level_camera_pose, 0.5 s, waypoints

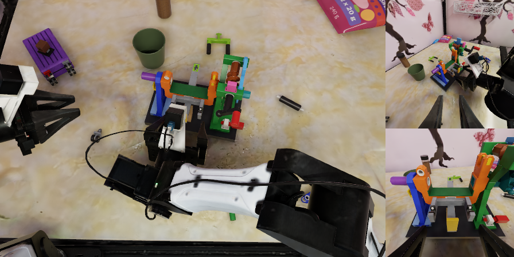R -27 630 289, 21 29 93, 98 -2 -22, 82. L -217 479 254, 85 29 44, 46 0 -89, 25. Camera 712, -1 91 41, 100 1 0
R493658322521529593598498478082 L446620313585529544546500411025

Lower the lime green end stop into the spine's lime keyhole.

R493655322522526594597500477082
